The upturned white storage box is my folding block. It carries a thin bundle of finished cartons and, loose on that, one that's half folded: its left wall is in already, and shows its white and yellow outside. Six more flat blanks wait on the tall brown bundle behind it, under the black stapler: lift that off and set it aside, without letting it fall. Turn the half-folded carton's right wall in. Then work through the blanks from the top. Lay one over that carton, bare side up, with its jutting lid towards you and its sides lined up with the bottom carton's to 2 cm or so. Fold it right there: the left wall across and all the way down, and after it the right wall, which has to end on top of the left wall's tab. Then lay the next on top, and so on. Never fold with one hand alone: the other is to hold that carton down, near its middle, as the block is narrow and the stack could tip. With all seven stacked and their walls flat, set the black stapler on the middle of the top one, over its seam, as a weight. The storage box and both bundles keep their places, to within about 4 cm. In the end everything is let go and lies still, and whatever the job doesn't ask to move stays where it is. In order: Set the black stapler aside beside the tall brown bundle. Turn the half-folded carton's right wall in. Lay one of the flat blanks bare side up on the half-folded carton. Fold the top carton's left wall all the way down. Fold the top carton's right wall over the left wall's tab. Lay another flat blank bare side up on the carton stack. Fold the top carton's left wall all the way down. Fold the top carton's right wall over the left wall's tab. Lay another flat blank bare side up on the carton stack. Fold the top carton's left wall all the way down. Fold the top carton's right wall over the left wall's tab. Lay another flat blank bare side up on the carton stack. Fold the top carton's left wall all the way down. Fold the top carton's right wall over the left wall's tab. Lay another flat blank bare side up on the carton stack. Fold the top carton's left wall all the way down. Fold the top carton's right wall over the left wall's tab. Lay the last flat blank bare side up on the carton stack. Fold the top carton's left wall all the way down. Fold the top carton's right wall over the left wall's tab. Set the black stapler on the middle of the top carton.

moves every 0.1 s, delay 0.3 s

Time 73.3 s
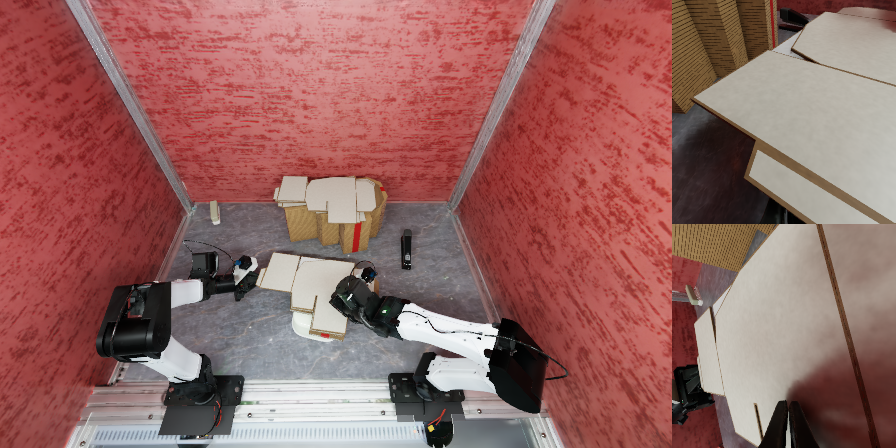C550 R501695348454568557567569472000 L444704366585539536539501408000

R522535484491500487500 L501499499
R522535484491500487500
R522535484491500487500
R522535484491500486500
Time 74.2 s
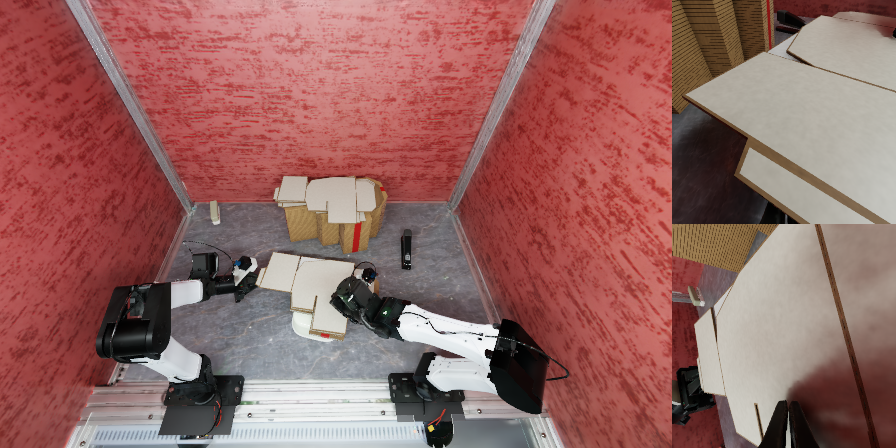C550 R501695348453567558566570472000 L444704364586539535538499407000

R522535484491500486500 L504453496491496507500
R522535484491500486500 L508448506494495511500
R522535484491500486500 L520454510496493513500
R522535484491500486500 L527461513497491513500
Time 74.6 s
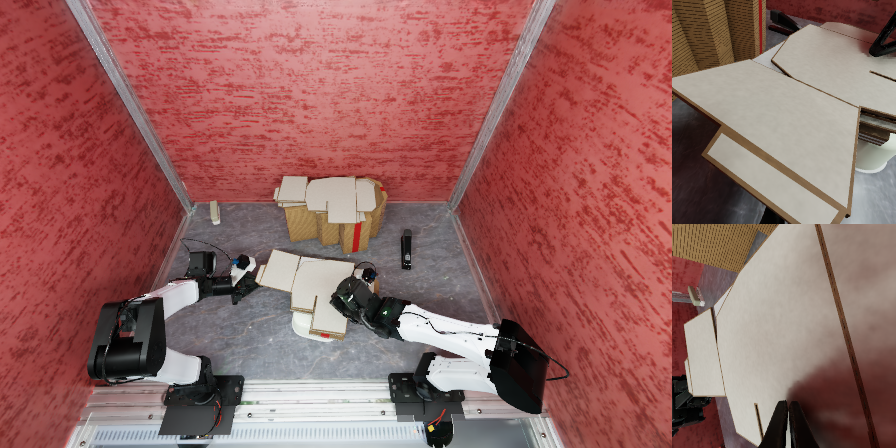C550 R501695348453567558566570472000 L445696359586541531538490408000

R522535484491500486500 L538474511499490512500
R522535484491500486500 L543480512501490511500
R522535484491500486500 L547491512503491510500
R522535484491500486500 L548496515506491509500
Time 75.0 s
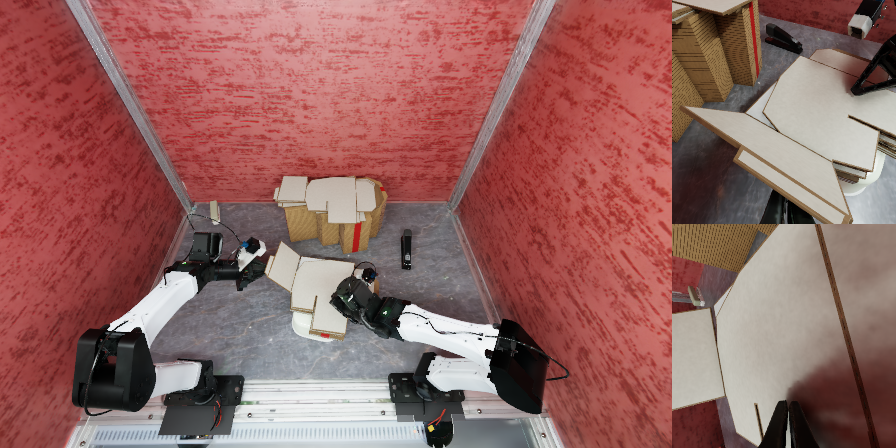C550 R501695348453567558566570472000 L455680360582548530537494407000

R522535484491500486500 L548507516506493508500
R522535484491500486500 L548516515506495507500
R522535484491500486500 L536522516506497505500
R522535484491500486500 L526522517507498502500
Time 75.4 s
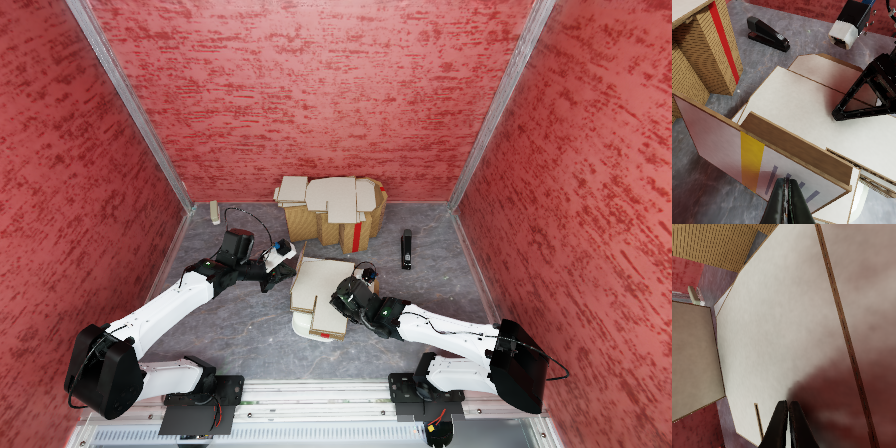C550 R501695348453567558566570472000 L473679356578557526534496406000

R522535484491500486500 L510523515505497502500
R522535484491500486500 L500529510502496504500
R508517488495496493500 L487538500496495509500
R494499493499492499500 L478544494492495513500
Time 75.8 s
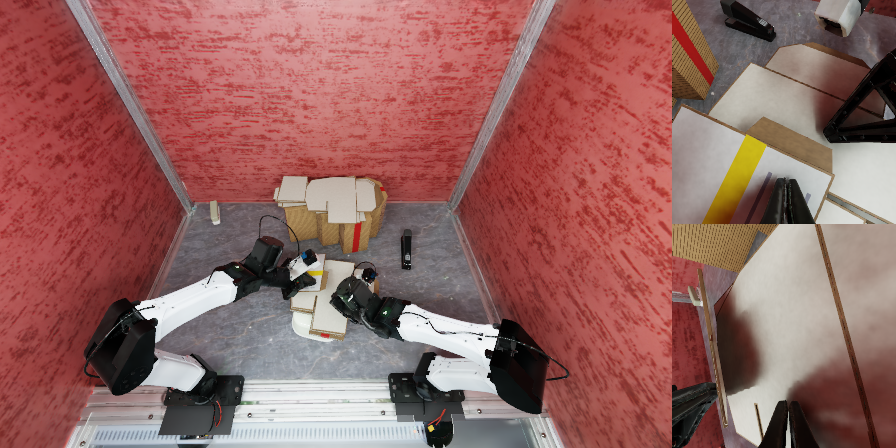C550 R501695348453567558566570472000 L485688354575562523531497405000

R511490488499485501500 L480537495493495512500
R529482483498478503500 L481536494492495512500
R544481486502479508500 L482535494492495512500
R546483489506480512500 L482535494492495512500
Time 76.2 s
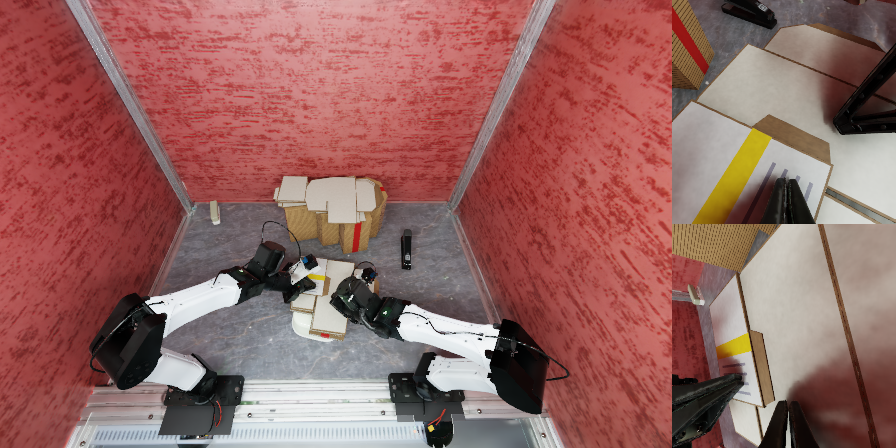C550 R501695347452567556567570474000 L484693354574563522531497405000

R539494489506481510500 L482535494492495512500
R533497490506482509500 L482535494492495512500
R527494491508482509500 L482535494492495512500
R526491492510482509500 L482535494492495512500
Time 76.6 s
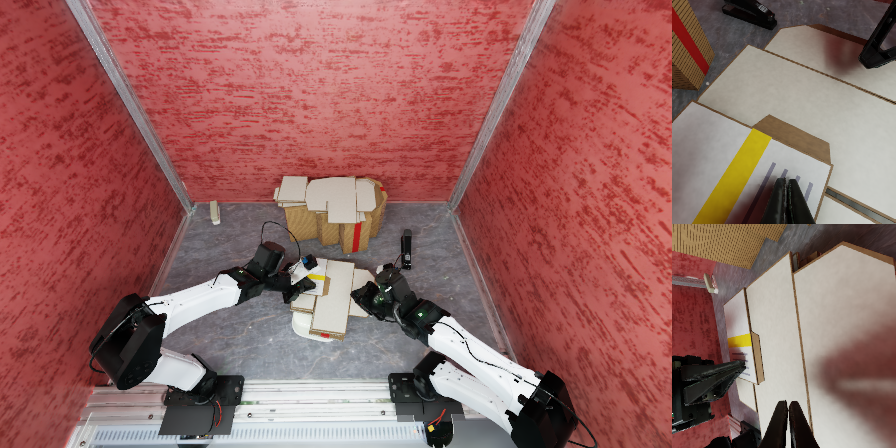C550 R517689347440562551562576482000 L484693354575563522531497405000

R529487504516486508500 L482535494492495512500
R533484514521490506500 L482535494492496512500
R530510524518499503500 L482535494492496512500
R526537530513507501500 L482535494492495512500
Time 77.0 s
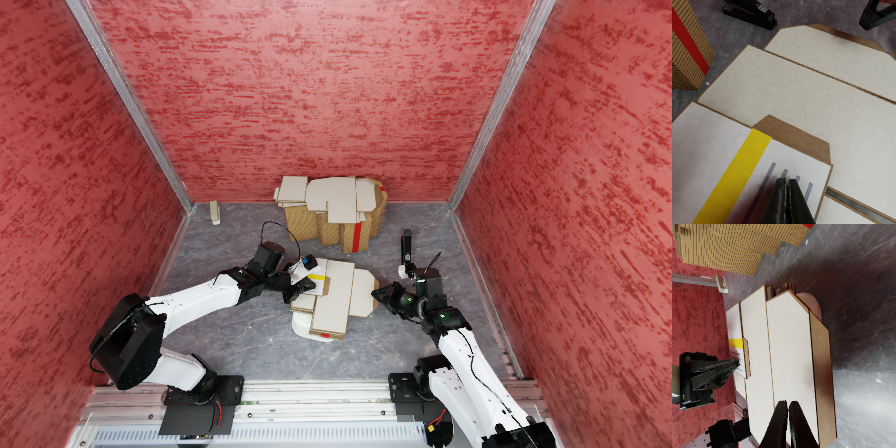C550 R531689348433554551557581488000 L484693354575563522531497405000

R496544518501508502500 L482535494492495512500
R475531511494509503500 L482535494492495512500
R473497506494507498500 L482535494492495512500
R486478503493509495500 L482535494492495512500
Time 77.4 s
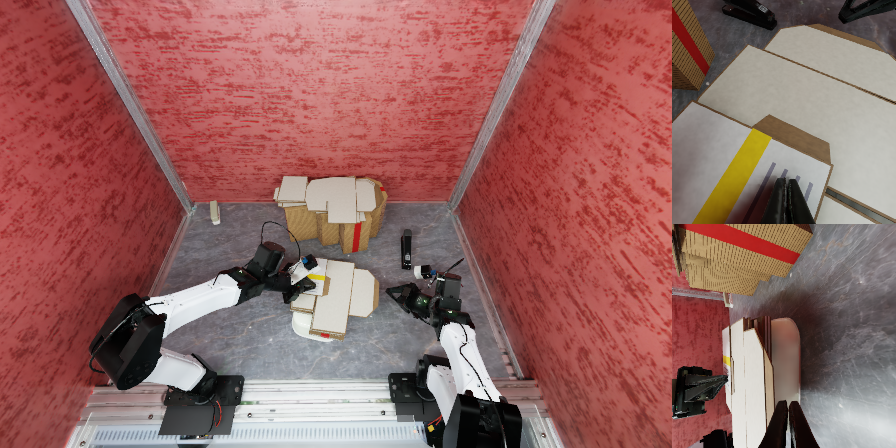C550 R541699353434550556553584487000 L484693354575563522531497405000

R498456514498517491500 L482535494492496512500
R497441523502521488500 L482535494492496512500
R480441526504521490500 L482535494492495512500
R470447529505522492500 L482535494492495512500
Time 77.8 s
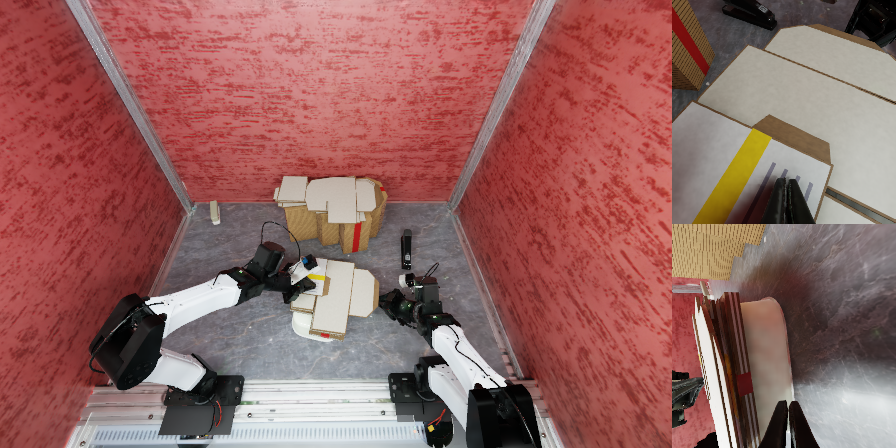C550 R532704350435558550555581478000 L484693354575563523531497405000

R457465526504519494500 L482535494492495512500
R450479526503518496500 L482535494492495512500
R451499521502514498500 L482535494492495512500
R453508518503510500500 L482535494492495512500
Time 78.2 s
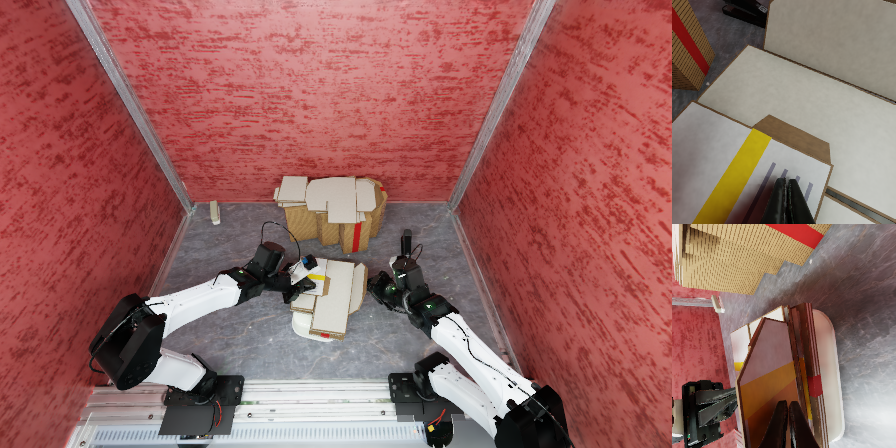C550 R521686355445561557561576477000 L484693354575563523531497405000

R471514509503506500500 L482535494492496512500
R485516501502503500500 L482535494492496512500
R506522490497502496500 L482535494492495512500
R521539479491501489500 L482535494492495512500
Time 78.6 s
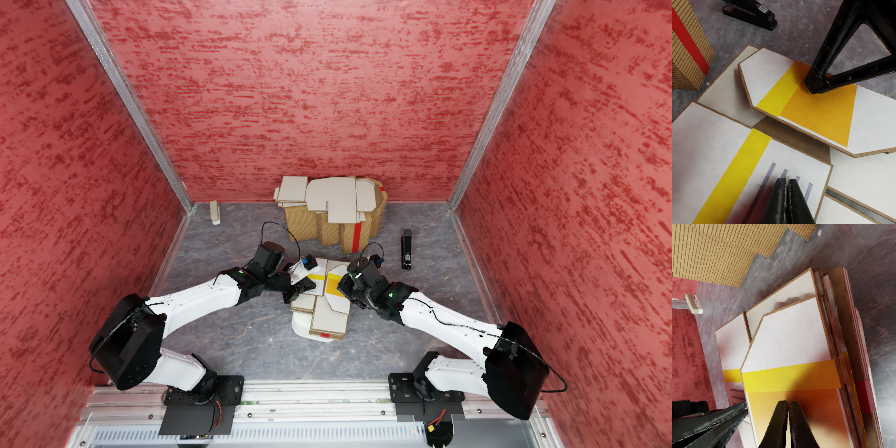C550 R504692356455570555568567470000 L484693354575563523531497405000

R522538479490501488500 L482535494492495512500
R521536480490501488500 L482535494492495512500
R521536481490501487500 L482535494492495512500
R521536481489501487500 L482535494492495512500
